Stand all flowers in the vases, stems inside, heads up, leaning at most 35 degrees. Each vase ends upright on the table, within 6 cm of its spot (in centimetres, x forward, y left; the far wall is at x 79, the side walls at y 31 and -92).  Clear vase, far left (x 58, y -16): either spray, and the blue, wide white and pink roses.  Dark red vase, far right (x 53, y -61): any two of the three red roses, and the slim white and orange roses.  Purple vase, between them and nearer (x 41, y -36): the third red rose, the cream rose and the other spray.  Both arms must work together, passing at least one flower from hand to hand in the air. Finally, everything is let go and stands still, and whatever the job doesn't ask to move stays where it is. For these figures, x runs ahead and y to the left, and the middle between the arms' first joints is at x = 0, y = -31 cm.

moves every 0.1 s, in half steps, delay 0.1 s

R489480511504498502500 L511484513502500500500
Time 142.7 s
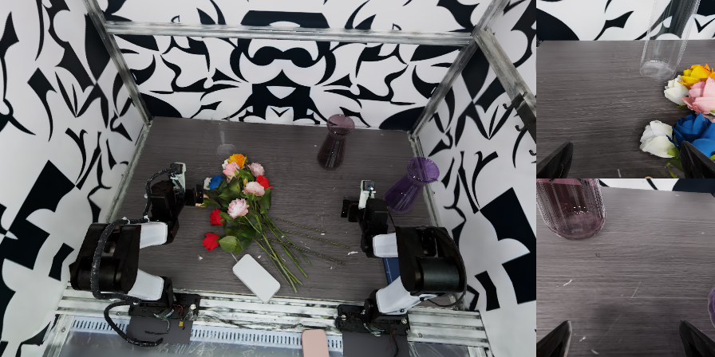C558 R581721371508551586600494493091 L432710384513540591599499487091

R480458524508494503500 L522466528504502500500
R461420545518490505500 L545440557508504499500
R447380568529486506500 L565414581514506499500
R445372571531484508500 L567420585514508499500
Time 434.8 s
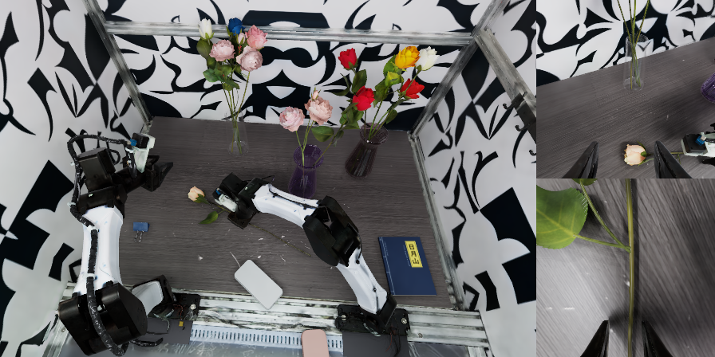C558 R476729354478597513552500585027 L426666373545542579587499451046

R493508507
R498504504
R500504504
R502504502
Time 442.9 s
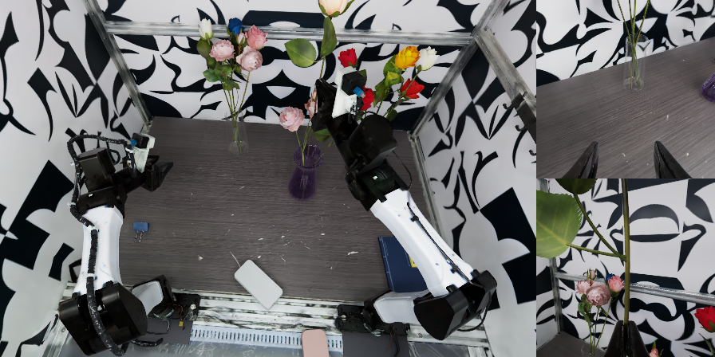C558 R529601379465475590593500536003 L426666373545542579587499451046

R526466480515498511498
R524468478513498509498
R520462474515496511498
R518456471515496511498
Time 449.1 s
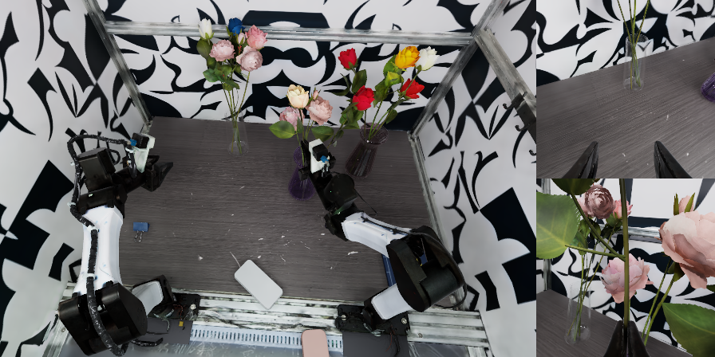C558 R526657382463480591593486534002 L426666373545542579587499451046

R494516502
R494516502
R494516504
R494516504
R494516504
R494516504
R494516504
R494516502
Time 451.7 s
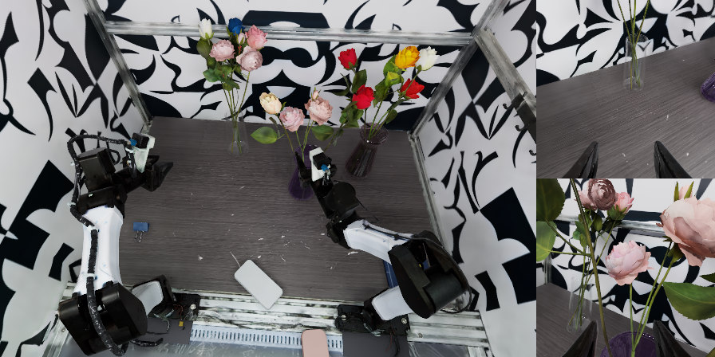C558 R528659375464481591593485533046 L426666373545542579587499451046

R518486452
R514502469494500496500
R510510475492500497500
R508508479492500497500
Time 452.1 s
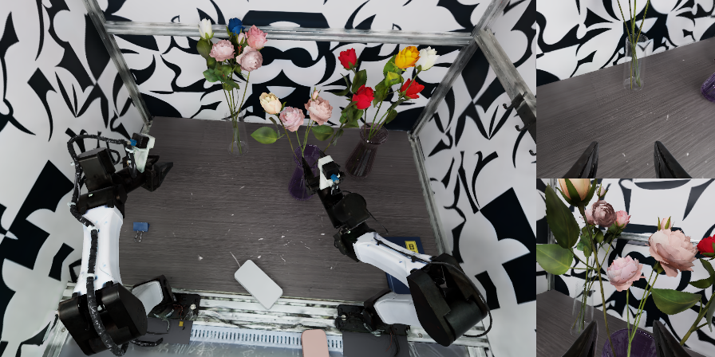C558 R531656368464478591593485533046 L426666373545542579587499451046

R508508479494500496500
R508506479494500496500
R507506481494500496500
R507506481494500496500
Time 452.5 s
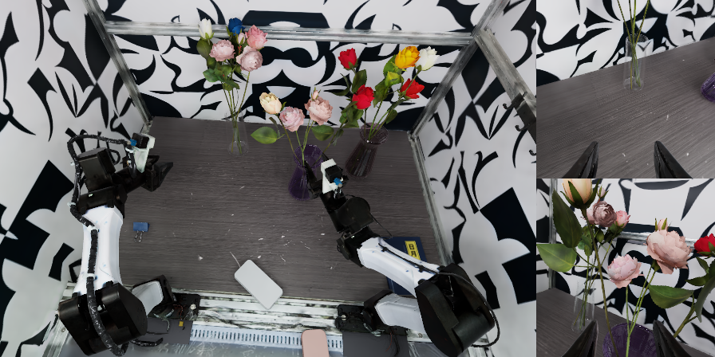C558 R532656365464479591593485533046 L426666373545542579587499451046

R507508481494500496500
R505510486494500496500
R503510492
R500510496
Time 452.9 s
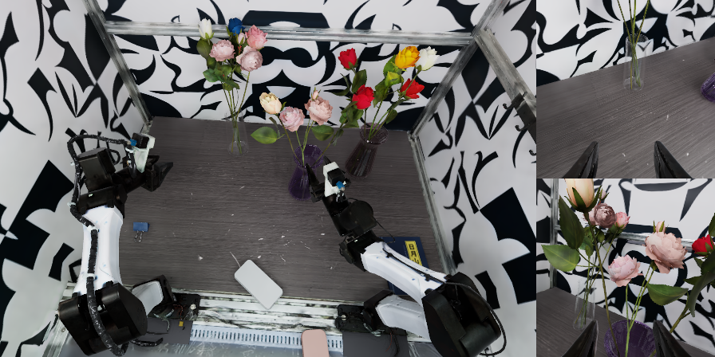C558 R533655363464479591593485533046 L426666373545542579587499451046

R500510498
R500510498
R500508498
R502508498
R502508498
R500508498
R500508498
R500508498
R500508498
R502508498
R502508498
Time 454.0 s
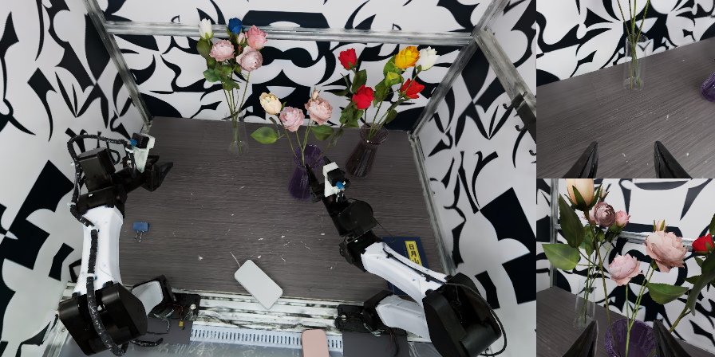C558 R533656363464480591593485533046 L426666373545542579587499451046

R500506498
R502504498
R502504496
R502504496
R502502496
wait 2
R494512480490498499500
R487522463482498497500
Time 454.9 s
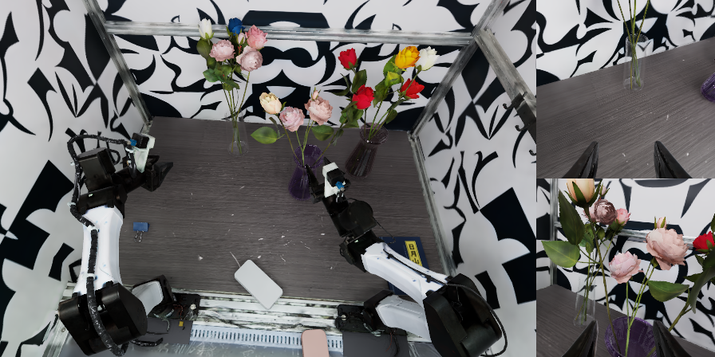C558 R532656362464482591593485534046 L426666373545542579587499451046

R481534441470496498494
R479548433462496497494
R485560443457500495500
R486576445453502492500
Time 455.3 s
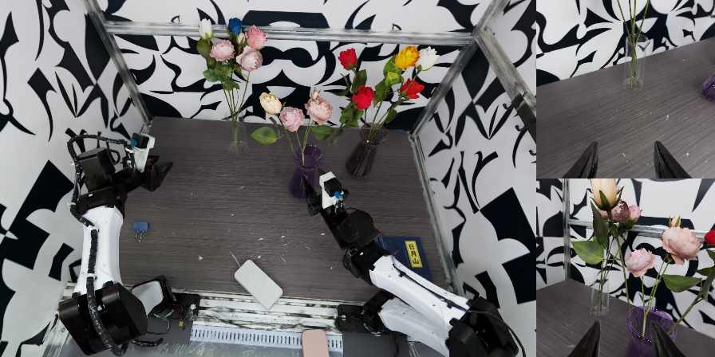C558 R528656351459490591591489540041 L426666373545542579587499451046

R486586445449502488500
R485578443451502490500
R489568441451504492493
R489556439453504494493
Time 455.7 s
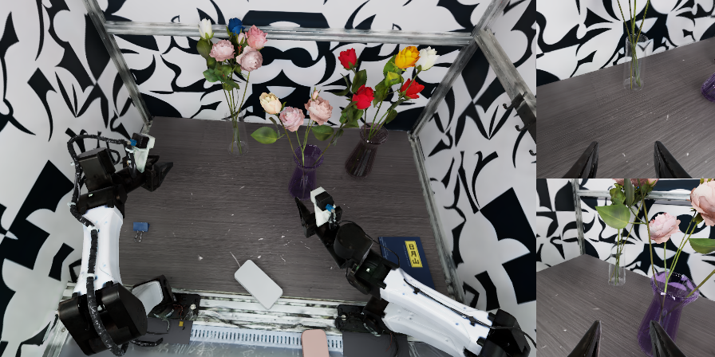C558 R523667340456512589589494545038 L426666373545542579587499451046

R491544441457506495500
R493544436457506495495
R495546436457508495495
R497544438459508495500
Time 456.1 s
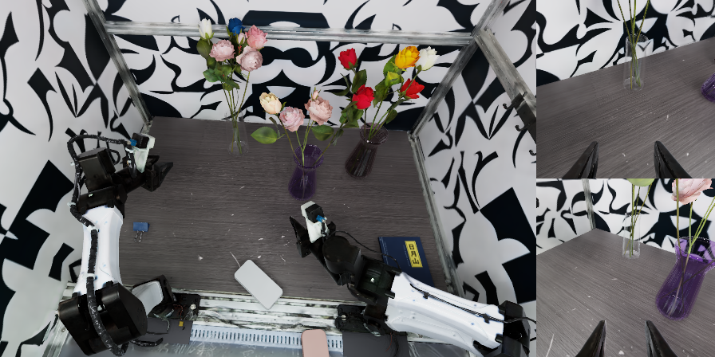C558 R519674328453531583587500549030 L426666373545542579587499451046

R497544438457508493500
R495548436457508493500
R495544436459508493500
R495546434459508493492
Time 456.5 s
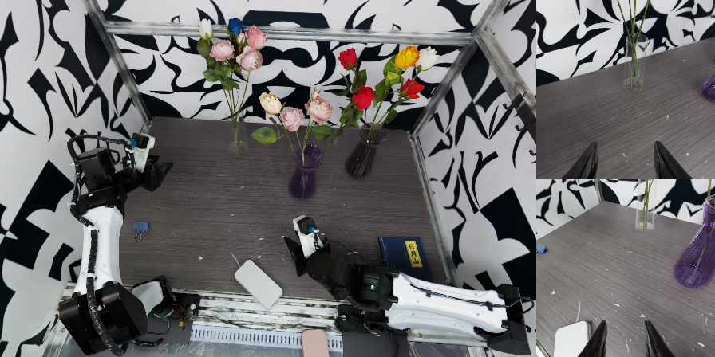C558 R514680317452548574586508551029 L426666373545542579587499451046

R495544434457508493492
R495540436459508493500
R493542432459506493500
R490544427457504493500
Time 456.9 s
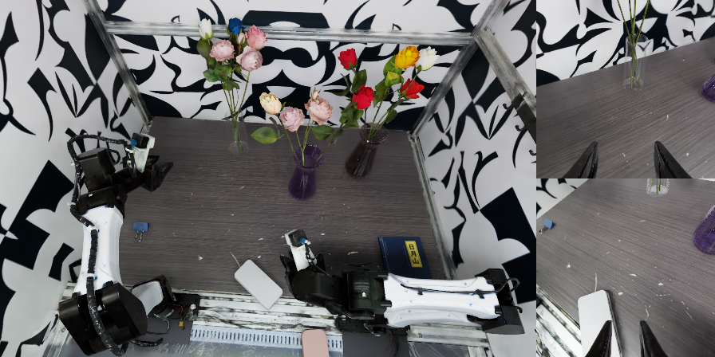C558 R511686306453562563586514549022 L426666373545542579587499451046

R490542429459504493500
R488540427457504493493
R486540423455502494493
R486538425457502493500
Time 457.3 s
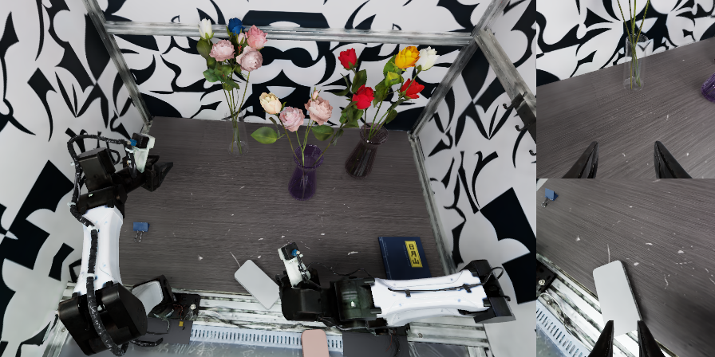C558 R507693293454575548586523547015 L426666373545542579587499451046

R484540423457500491495
R484540421457500491495
R484538423457500491500
R487538433463500489500
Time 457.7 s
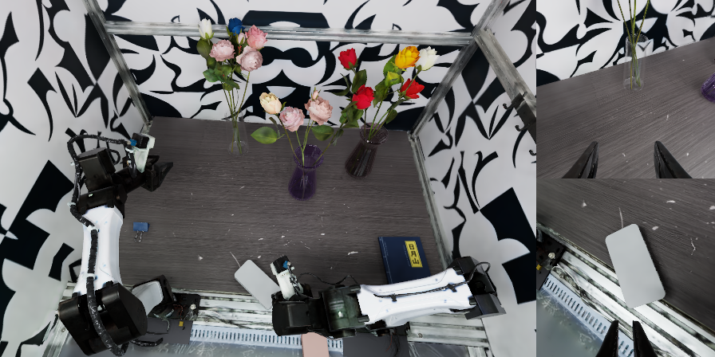C558 R504699283456583534586528544011 L426666373545542579587499451046

R488536445471502488500
R488532455477502488500
R489526463481502489500
R490516473485502493500
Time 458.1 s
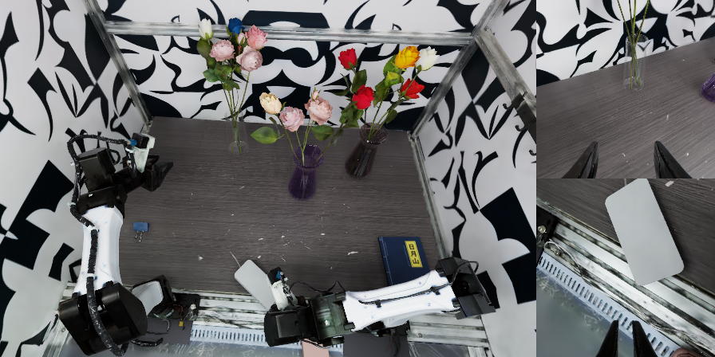C558 R503706276462590523587527540011 L426666373545542579587499451046

R492512481490502495500
R495512486491502493500
R495514490495502490500
R497516492495500490500
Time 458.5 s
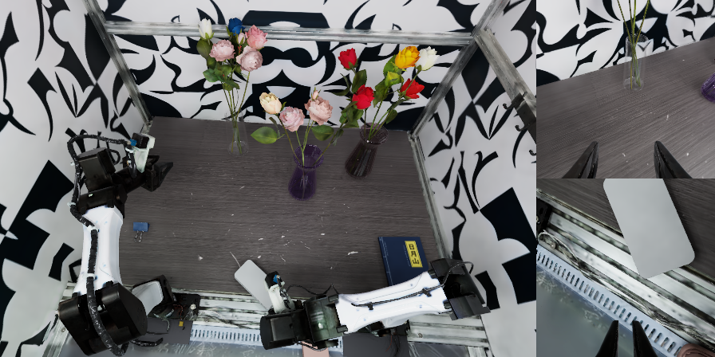C558 R502708275464591521588526539011 L426666373545542579587499451046

R497514492497500490500
R497512492497500490500
R500510494497502492500
R500504494498502494500
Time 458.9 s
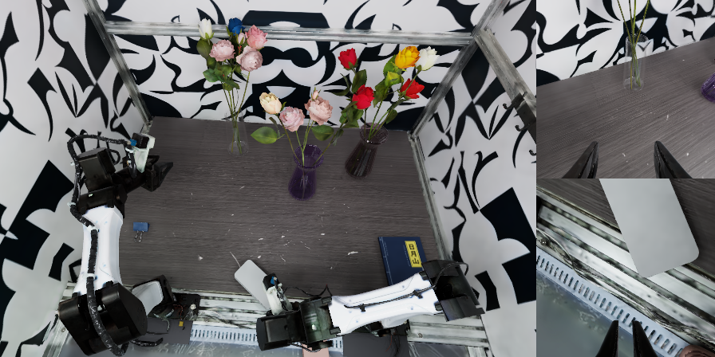C558 R502711274467592520589523539011 L426666373545542579587499451046

R500498496
R502498496
hold
hold
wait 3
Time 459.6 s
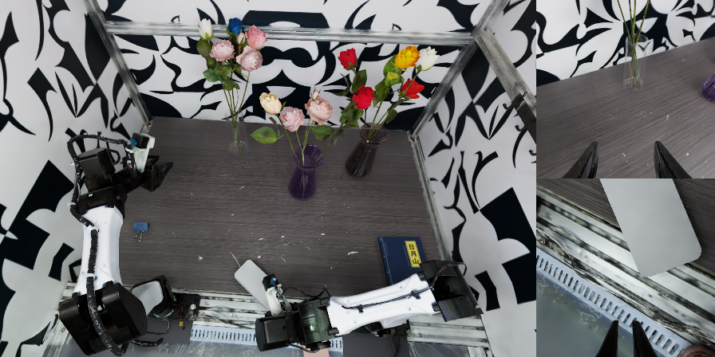C558 R501711274466592520589525539011 L426666373545542579587499451046

R506502500
R508504501
R508504501
R504502502
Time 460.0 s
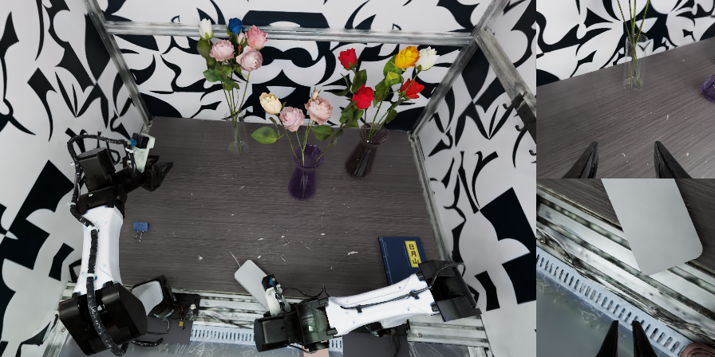C558 R502711273468593519589523538011 L426666373545542579587499451046

hold
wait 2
R500514506502502494500
R501530512503504488500
R501552518504506478500
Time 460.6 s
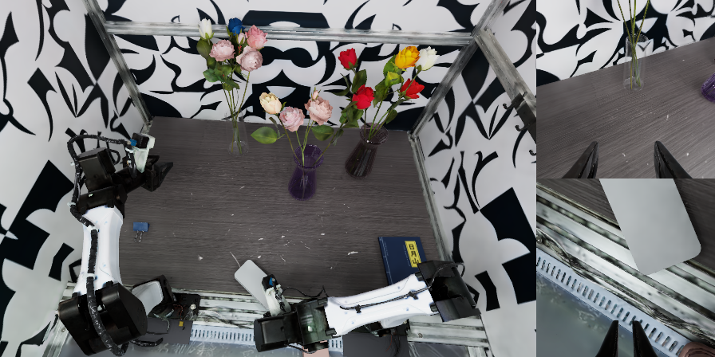C558 R502713273470594520590520538011 L426666373545542579587499451046

R502564524504508474500
R500564524504508474500
R502556522504508476500
R499534514503504486500
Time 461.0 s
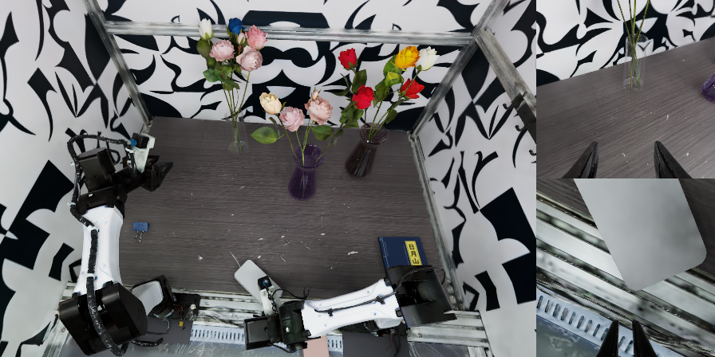C558 R502723276486596522593505536011 L426666373545542579587499451046

R499524516501504490500
R499518518501506492500
R498514524502508494500
R498512524502508494500
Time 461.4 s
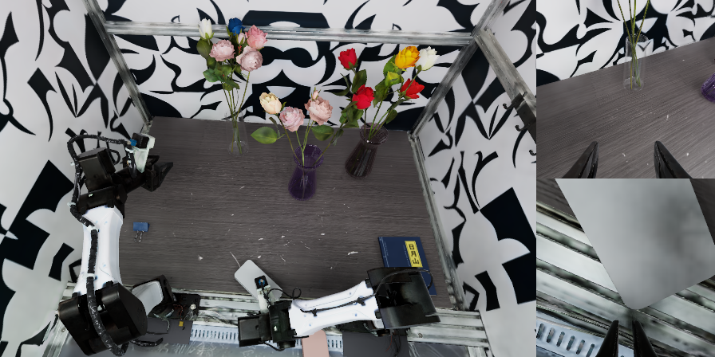C558 R501727277491597523594501533011 L426666373545542579587499451046

R500506526500508498500
R498504524500508498500
R500504520500506498500
R499504518502506498500
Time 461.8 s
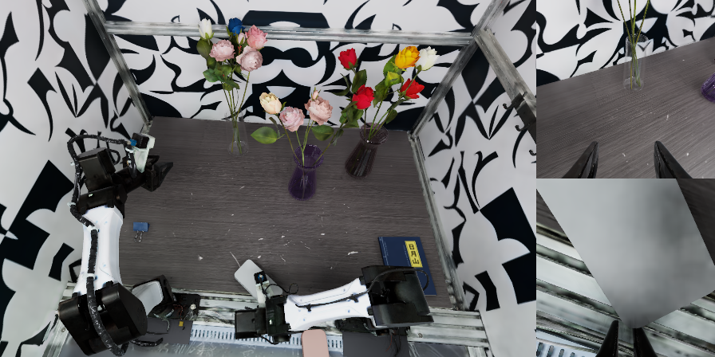C558 R500727280492597523596501529011 L426666373545542579587499451046

R500504520502506498500
R501504518
R501504518
R501504518502506498500
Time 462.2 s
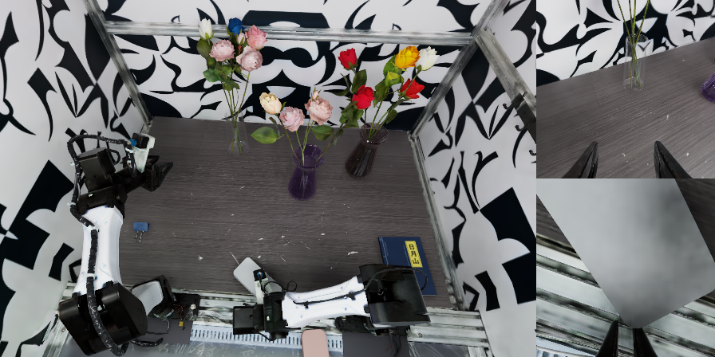C558 R499727282492597523596501527011 L426666373545542579587499451046

R503502516
R503502514
R505502510
R505504510
